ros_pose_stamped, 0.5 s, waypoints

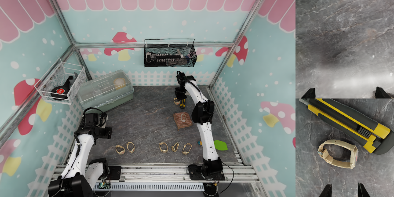R 529 -206 82, 18 4 -98, -96 -19 -19, 28. L 220 325 100, 42 -4 -91, -9 -100 0, 71. Camera -122 47 861, 64 0 -77, 0 -100 0
right_pose: {position: {x: 0.5290, y: -0.2063, z: 0.0823}, orientation: {x: -0.769, y: 0.632, z: -0.059, w: 0.074}}
right_gripper: {position: 0.0282}
left_pose: {position: {x: 0.2205, y: 0.3246, z: 0.1002}, orientation: {x: 0.975, y: -0.045, z: 0.216, w: 0.011}}
left_gripper: {position: 0.0708}

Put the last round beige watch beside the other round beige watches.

right_pose: {position: {x: 0.5273, y: -0.2147, z: 0.0428}, orientation: {x: -0.770, y: 0.630, z: -0.060, w: 0.077}}
right_gripper: {position: 0.0277}
left_pose: {position: {x: 0.2202, y: 0.3245, z: 0.0999}, orientation: {x: 0.975, y: -0.045, z: 0.218, w: 0.008}}
left_gripper: {position: 0.0716}
